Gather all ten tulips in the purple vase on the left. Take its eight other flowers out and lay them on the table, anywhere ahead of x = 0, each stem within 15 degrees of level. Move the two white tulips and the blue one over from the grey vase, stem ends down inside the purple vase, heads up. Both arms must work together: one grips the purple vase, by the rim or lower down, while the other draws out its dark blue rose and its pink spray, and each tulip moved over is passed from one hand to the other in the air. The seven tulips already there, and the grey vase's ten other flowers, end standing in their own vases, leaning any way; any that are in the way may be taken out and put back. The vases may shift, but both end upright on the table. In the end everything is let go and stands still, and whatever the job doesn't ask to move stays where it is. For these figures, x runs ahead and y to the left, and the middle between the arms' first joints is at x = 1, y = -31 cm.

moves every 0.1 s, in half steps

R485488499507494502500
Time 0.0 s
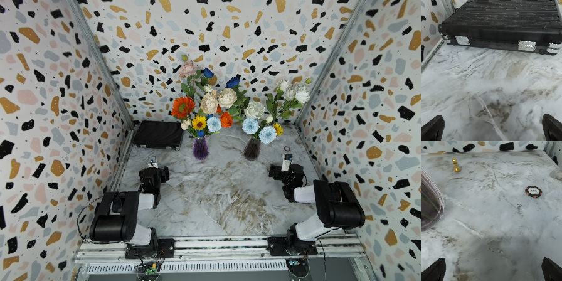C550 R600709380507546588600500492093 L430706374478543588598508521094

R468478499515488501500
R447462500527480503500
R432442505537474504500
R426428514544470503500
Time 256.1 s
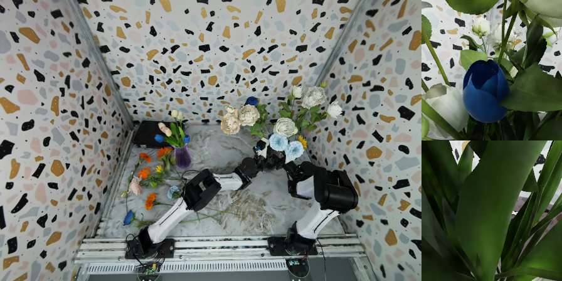C550 R587683389457498590590500543070 L580657382564459565565483426010

L500494500499500498495
L500494500499500498495
L500494500499500498495
L500494500501500497495
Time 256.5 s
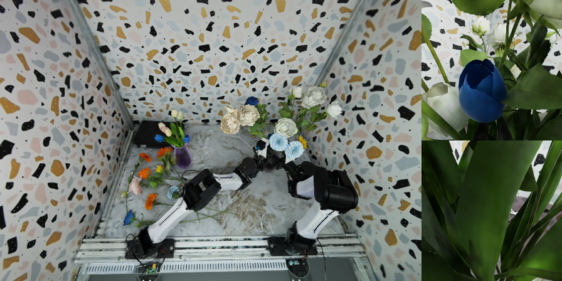C550 R587683389457498590590500543070 L580657382564459565565483426006

L500494500501498497495
L499494498501498497495
L498494501501498497506
L500494500
L500494500
L498494501
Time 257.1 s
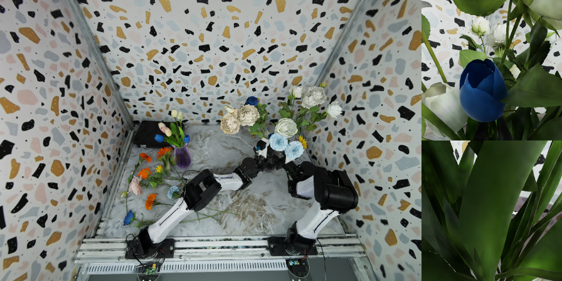C550 R587683389457498590590500543070 L581657382564459565565482426006

L497494499
L497494499
L497494499
L497494499
L497496499
L489480500502508493500
L480466499503518484500
L468444499502524476500
L454424497502528470500
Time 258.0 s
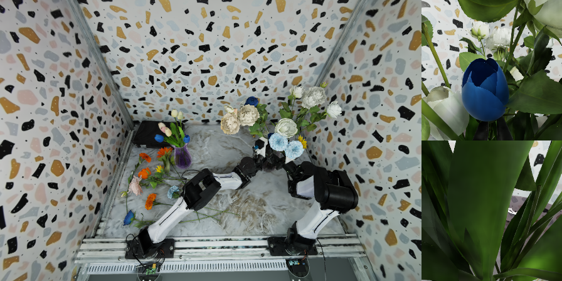C550 R587683389457498590590500543070 L580656383565456562560479423006

L448402491501518472500
L445376482499508475500
L441352477500496477500
L446360479503494478500
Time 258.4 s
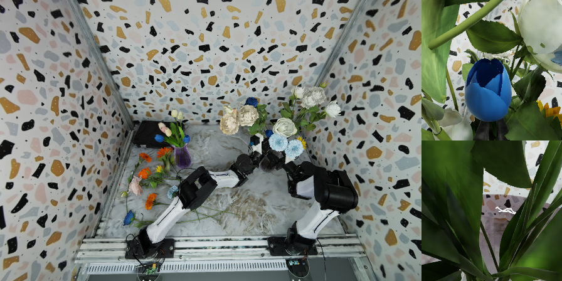C550 R587683389456498590590500544070 L575647381565453560555474421005

L448372480500490481500
L453394481495484485500
L453406483490480489500
L447400483488474490500
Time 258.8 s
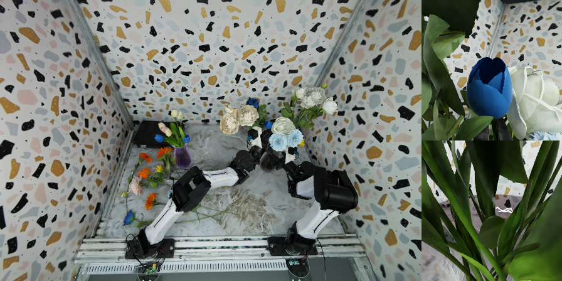C550 R587683389456498590590500544070 L570633380556450566559468426005

L445392482488470490500
L440392481488468490500
L441396483486468490500
L443394484488474491500
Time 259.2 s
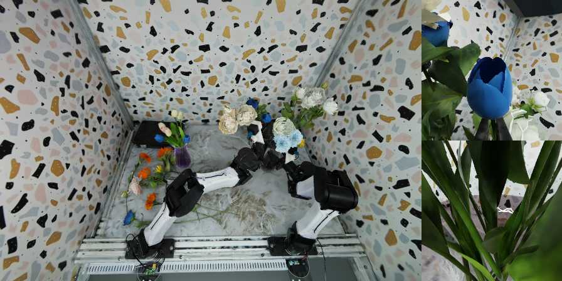C550 R587683389456498590590500544070 L564621377543452576568461437005

L443390482494480494500
L444386480497486497500
L449386476499492498500
L452388473
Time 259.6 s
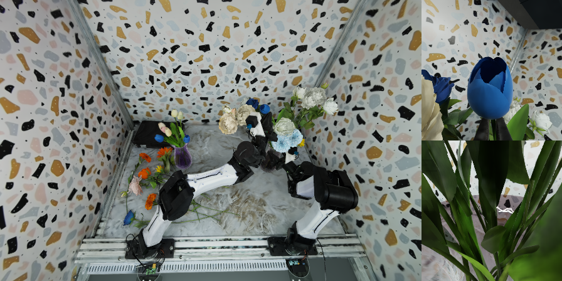C550 R587683389457498590590500543070 L558607375536452580571458443005

L456392471502498499500
L456396471
L458396471501498502500
L457396469
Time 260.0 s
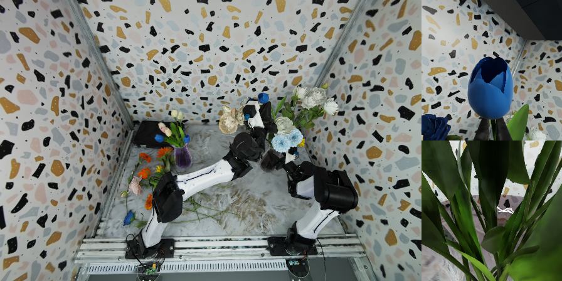C550 R587683389457498590590500543070 L553594373534452581572458445005

L456394467501498502500
L452394466
L452396466502500499500
L452400466
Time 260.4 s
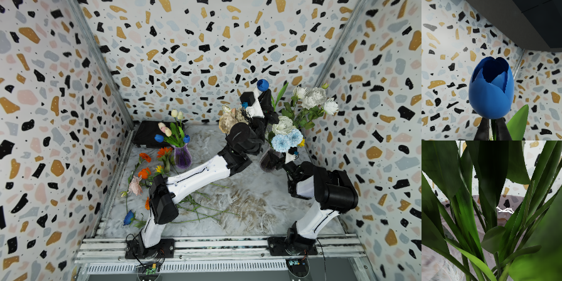C550 R587683389457498590590500543070 L548579370532450581572458445005

L454402466501500502500
L459412468
L461420469499500504500
L475452479498500507500
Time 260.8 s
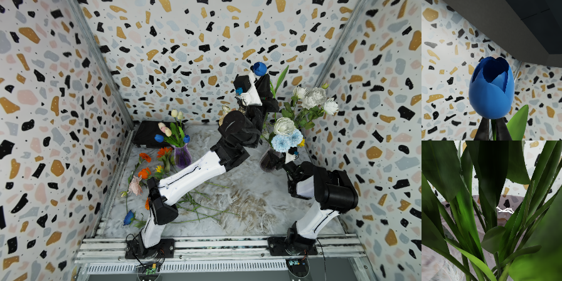C550 R587683389457498590590500543070 L542564366530447580571456445005

L492482488497500510500
L505506496496502512500
L506508498497502510500
L503504497498502507500
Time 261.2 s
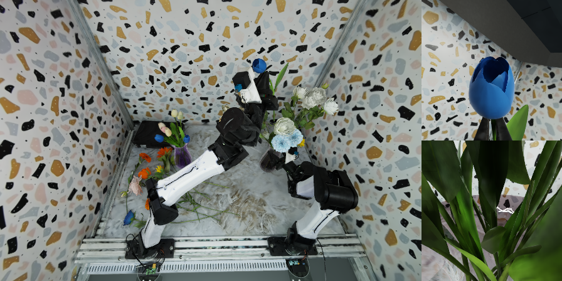C550 R587683389457498590590500543070 L542564365530449581573458446005

L501502496
L501500496
L498498494
L495494493
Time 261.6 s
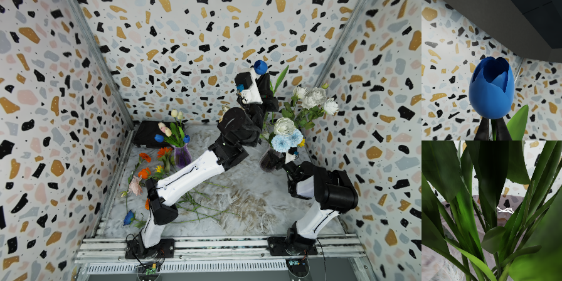C550 R587683389457498590590500543070 L543565366532451581574459447005

L493490492
L493488492
L495490493
L499494496
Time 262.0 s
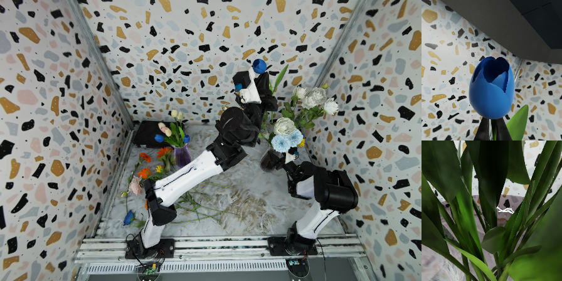C550 R587683389457498590590500543070 L541564365532450581573459446005

hold
hold
hold
R500500500500500500523 L499514492500506500500
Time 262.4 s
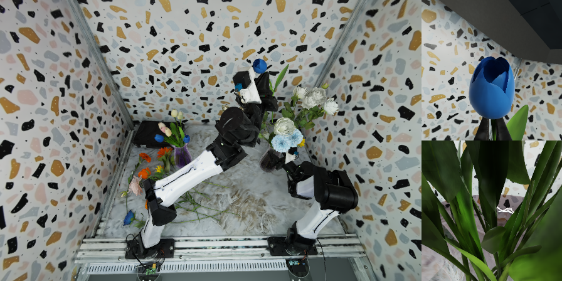C550 R587683389457498590590500543074 L542564365533450581573459445005

R500500500500500500523 L496528484501512502500
R499500498500498500514 L492542473499520503500
L483534464501526497500
R505500479 L477534453502532495500
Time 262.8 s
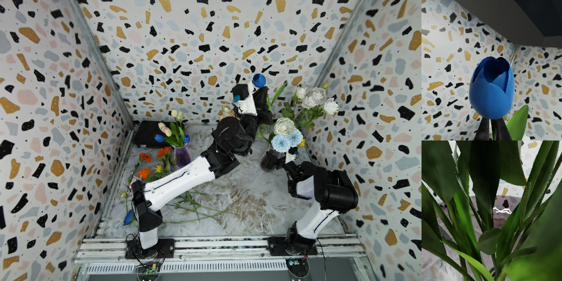C550 R588683390458497591591500542093 L542575361544456578571464440005

R512498464 L477538449504536494500
R521494441 L479546448502538495500
R522488424 L481550452502540495500
R511488436497494499500 L485536465502532493500
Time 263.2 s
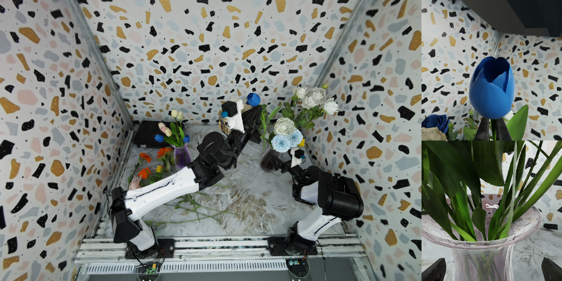C550 R593681382461496592592499539093 L539586352559458569560466428005

R508488433496492499500 L483538466503532490500
R510496428489490500500 L482542462503534490500
R508506427485490501500 L479544465503532490500
R480508437484490504500 L474540463504534488500
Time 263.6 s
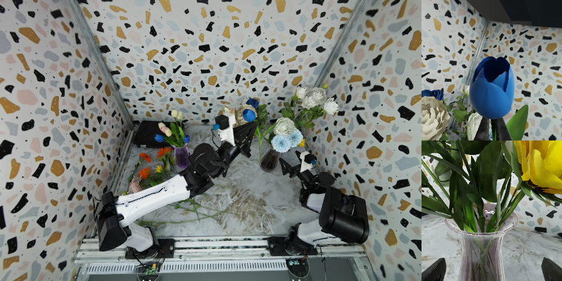C550 R598674373461495592592495539093 L537596347570459559548466419005

R447514447483488506500 L472538459505536485500
R437520455484488508500 L473536461505534485500
R427518462486490509500 L472534459507534485500
R424520472484494510500 L470532458507534485500
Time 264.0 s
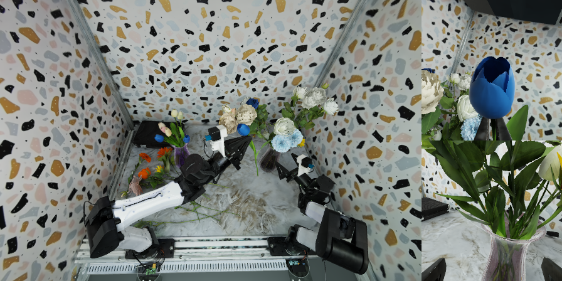C550 R587671366454494589589495545093 L534607341578458546533466412005

R418518474485496512500 L467534456507534485500
R425514476485500512500 L464536453505536485500
R431518478483502512500 L463538450508536487500
R445526482481506511500 L464532453506534487500
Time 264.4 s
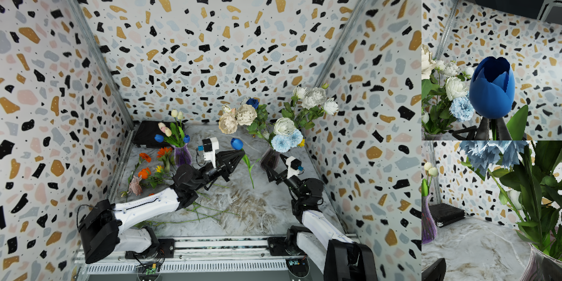C550 R572666361449491585586496551093 L530618334584457532518466408005

R448524478481504511500 L462532452506534487500
R448524474480504509500 L461534450506534487500
R453522475482502509500 L462534454507532489500
R453518470484502508500 L466526459507528489500
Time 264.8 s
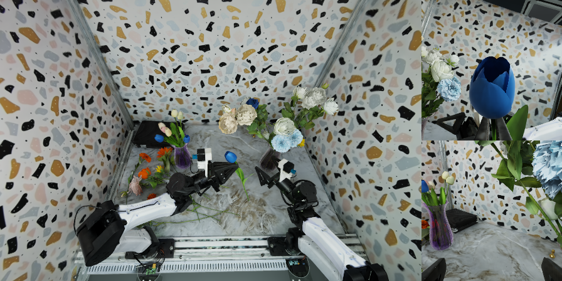C550 R561662355445488583584501555093 L525627327588456518502466406004

R455516469484500508500 L468518463507524489500
R458514471485500505500 L473516472505520490500
R458506471488500507500 L484510485502512493500
R455498469489498506500 L490502497500506494500
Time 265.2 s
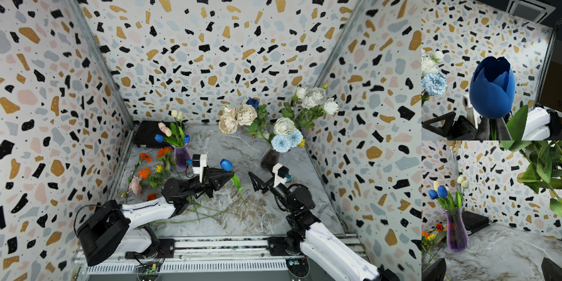C550 R551661348441488580580505560093 L522630322588453506491470405004

R461494474491498505500 L495498504
R464482470496500506500 L495502510
R463476462496498508500 L498504513
R466478463496498508500 L499506515495496498500
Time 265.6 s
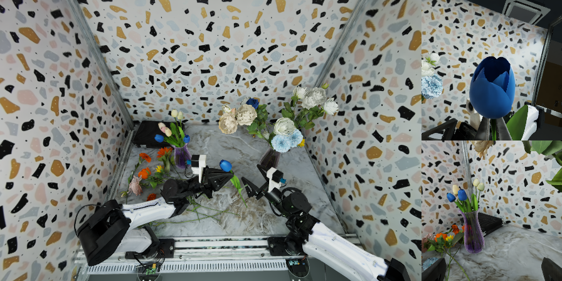C550 R542657340436486576575509565093 L521629321587452505489471405004

R469474460498498507500 L499506515495496498500
R470474458496498508500 L498504511
R472474459498496507500 L497498510
R476470456498496507500 L498498505
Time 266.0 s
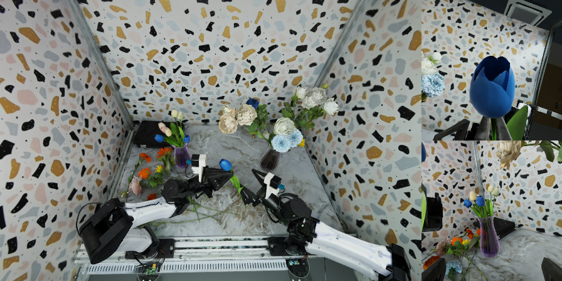C550 R536653333433483573571513569093 L521630322587451506489469406005

R474468450501494508500 L499498504
R470468447501490508500 L502502506
R470468447503490508500 L502502506
R469464449505488507500 L503504508
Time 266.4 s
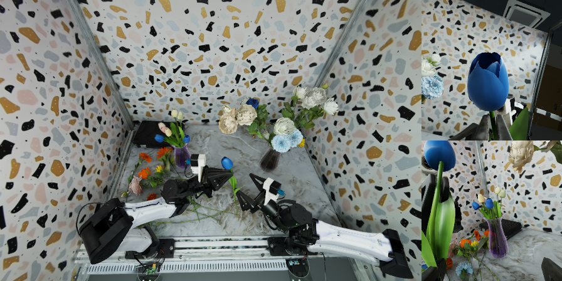C550 R532650326432482572570516570093 L521629322586450506488469406005

R466460446505484509500 L503506508
R469460449506482511500 L503506508
R477464459505486509500 L504506505
R487474475505494507500
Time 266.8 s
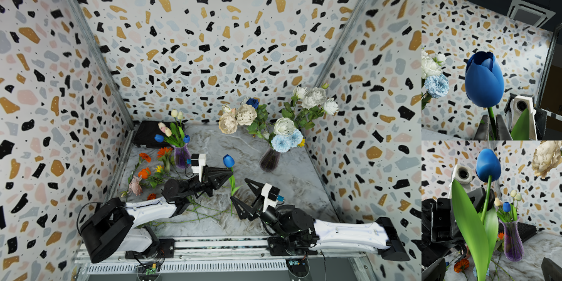C550 R527646318427479565562518576093 L521630324587451509492468405005

R491478480504498505500 L500498494
R491480482 L499496492
R492482484503498503500 L499496492
R493482486 L499496492
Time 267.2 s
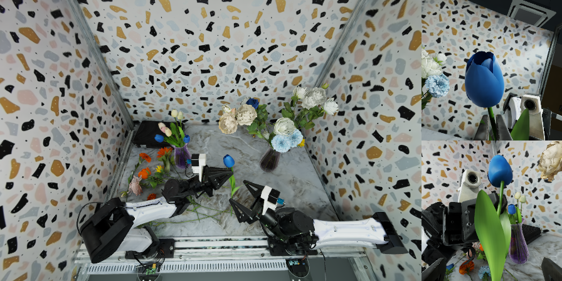C550 R525644315426477564561519577093 L521630324587451509492468405005

R493484486503496503500 L499496492
R492484484 L499496492
R494488489 L498496494
R497488492 L499496496
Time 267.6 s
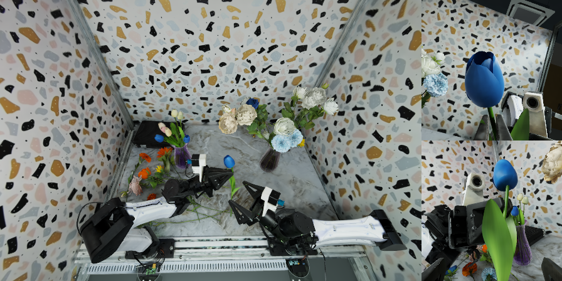C550 R525643314426476563560520578093 L521630323587452508491469405005

R499492496 L499496496
R499494496 L499494496
R498494494 L497494499
R498494494 L497494499
R499494496 L499496498
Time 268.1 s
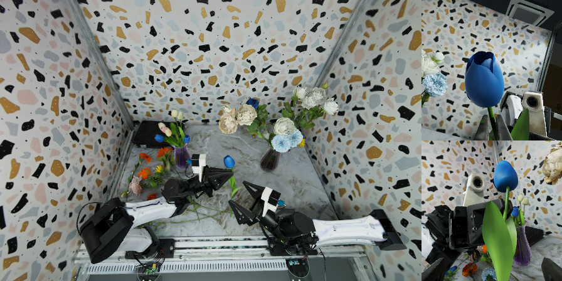C550 R525643314426476563560519578093 L521630323587451507491469406005

R499496498 L499496498
hold
hold
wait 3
R497502499499498498495
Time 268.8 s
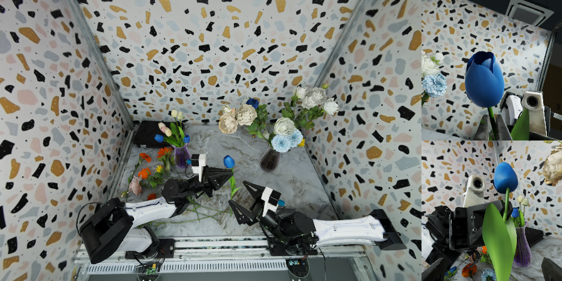C550 R525642313426475563560519578092 L521630323587451507490469406005

R497502499499496498495
R498502501499496496492
R499504503496494495492
R499502504494494496492
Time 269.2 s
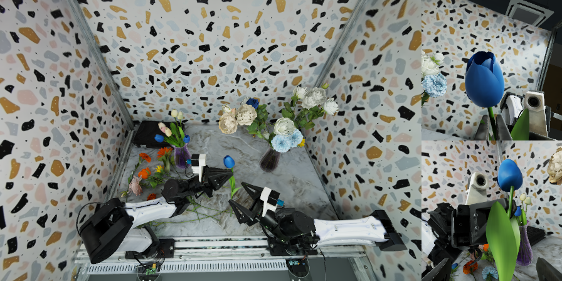C550 R524642313424477561558517579081 L521630323587451507490469405005

R499502504494492496492
R498504505491486493492
R498504507487482488492
R496506508484476485492
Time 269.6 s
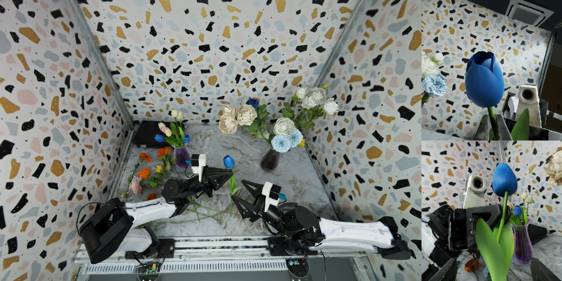C550 R525640315421480559556519581069 L521630323587451507490469405005

R492510503482470481492
R489518500481466477492
R486524497479464476492
R487526492479462476492
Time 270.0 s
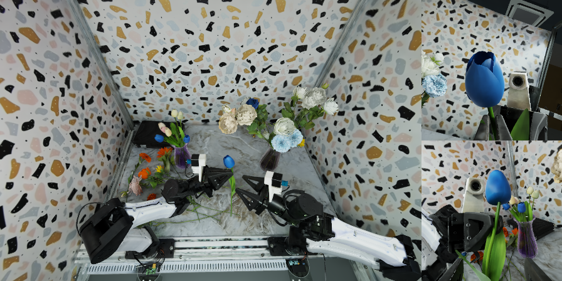C550 R527637318415489551548520585057 L521630323587451507490469405005

R488524490477462478492
R486524490477460478492
R486522490477460478492
R478518493477460478492
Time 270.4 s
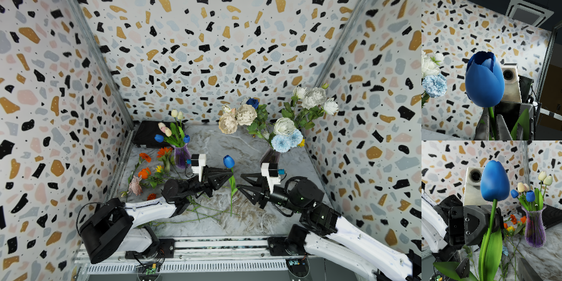C550 R527638321408502539539523589045 L521630323587451508491469405005

R471514491478460480492
R474514488483468487493
R476514487488478491500
R481514490492488496500
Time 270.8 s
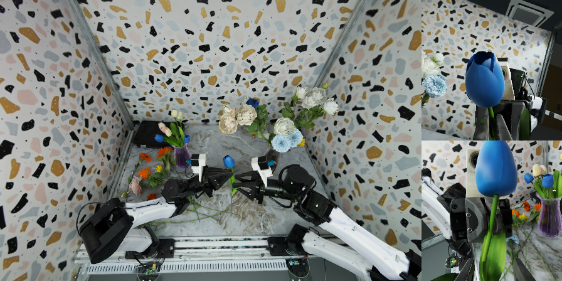C550 R523641321404513526529529591037 L521630323587451508491469405005

R483504495497494499500
R480498499
R480496503
R481492507
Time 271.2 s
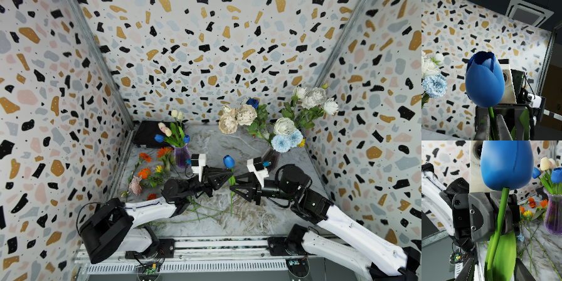C550 R520642320404515522526530592037 L521630323587451507491469405005

R488490508504502505500
R493486509504504505500
R498482505505504507500
R498484505505504507500
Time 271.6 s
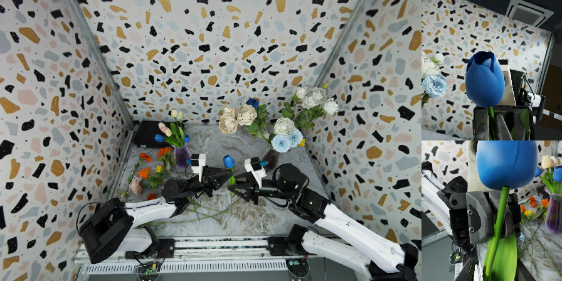C550 R519643320404516522525531592037 L521630323587451507491469405005

R498486505504504505500
R498486507504504505500
R499490504
R499492504
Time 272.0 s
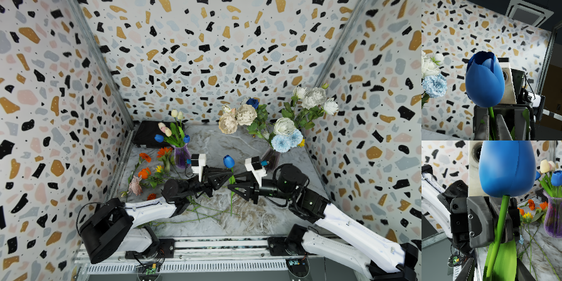C550 R519641321404514523526529592037 L521630323587451507491469405005

R499496503
hold
hold
R500502500498500501495
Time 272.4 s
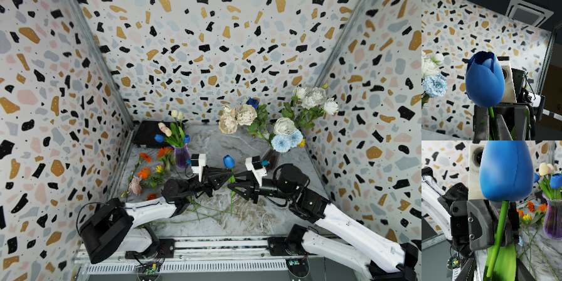C550 R518640321404513524526529592036 L521630323587451507491469405005

R500502500498500501495
R498502501500500500490
R498504501499500498490
R498504501499500498490
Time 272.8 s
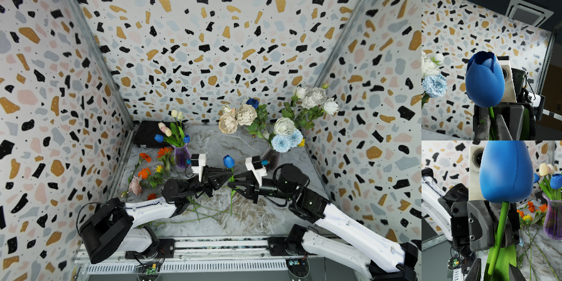C550 R518640321404512524526530592022 L521630323587451507491469405005

R498504501499500498490
R500502500500500500490
R500502500500500500492
R500502500500500500494
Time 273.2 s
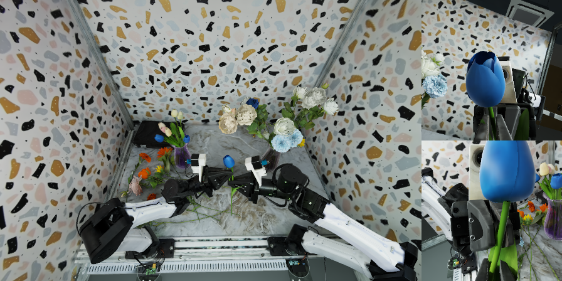C550 R518640321404512523526530592008 L521630323587451508491469405005

R500504500499500498495
R501504502499500498495
R500504500
R500504500
hold
R500504500499500498505
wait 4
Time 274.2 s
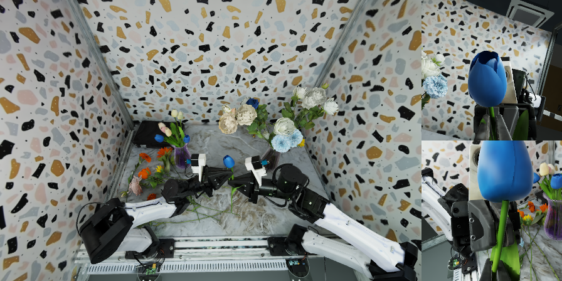C550 R518640321404512524526530592004 L521629323587451508491469405004

L500502500501502502522
L500502500501502502522
L500502500498500501513
R502492499
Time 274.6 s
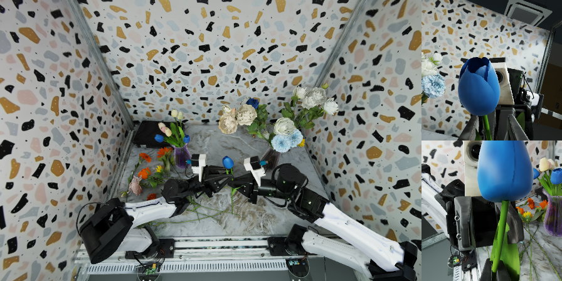C550 R518642321404515523527531591004 L521630322587451506490470405026

R502490499
R502490499 L499500504
R502490499
R502490499
R502492499
R500492500
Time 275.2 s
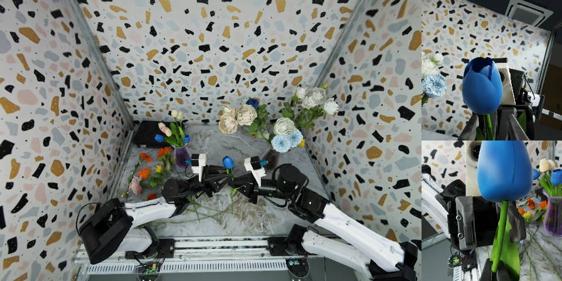C550 R518642321404514523527530591004 L521629323587451507490469405026

R500494500
R498496501
R500496500
hold
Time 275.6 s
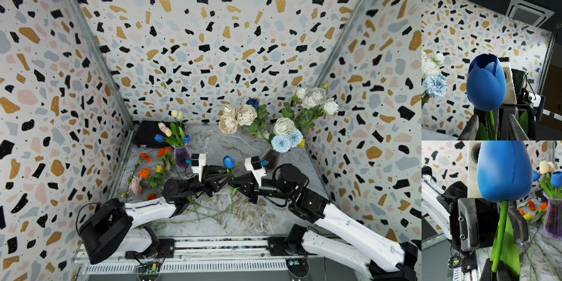C550 R518641321404513523526530592004 L521630323587451508491469406026

hold
hold
L473506497501502504500
L447510496501502508500
R491484510501504502500 L423516492500500513500
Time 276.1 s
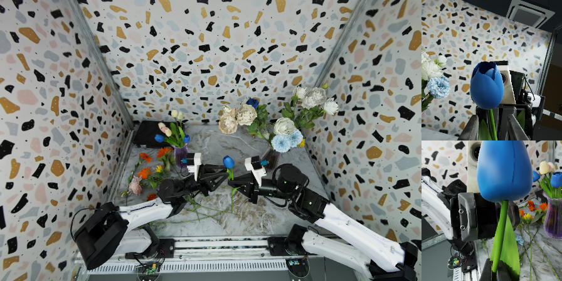C550 R518641321404513524527530592004 L515628324587451509493470405026

R481468518501508502500 L417524487497502516500
R477460523501510502500 L434532488496506518500
R468452530501514502500 L449532499494504524500
R464450536498518501500 L459530510490502527500
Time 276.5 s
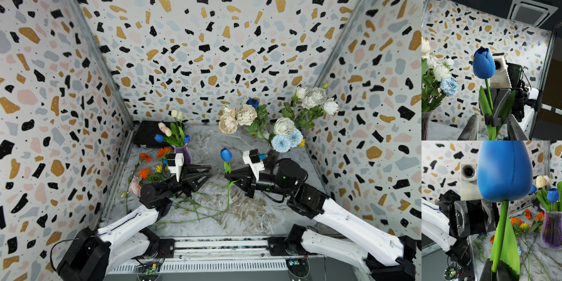C550 R514632324404510528529528591004 L502627323588455511498472404026

R460444542498522501500 L459524515489496527500
R472466534495518498500 L474522509489500523500
R473474537494520496500 L479516514489498523500
R470474541494520494500 L480508520491496522500
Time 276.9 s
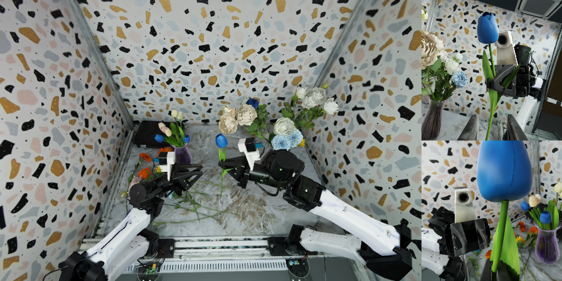C550 R509621329407506536536526590004 L495628325591463517505470405026

R461462544494522496500 L470498528494490524500
R470478534492518496500 L480500520494492519500
R470480536492520496500 L477500519496492518500
R467476539492520496500 L474502522495490521500
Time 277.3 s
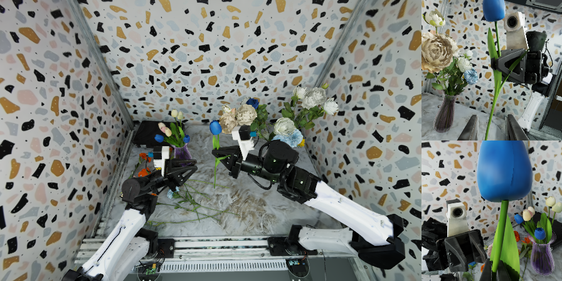C550 R503612334410504543543526587004 L490625328592470524514470406026

R459462546494522496500 L462496531497484522500
R470480536494518496500 L473496520499490520500
R471486538495520498500 L477502519497492520500
R466486542497522497500 L475504520497492520500
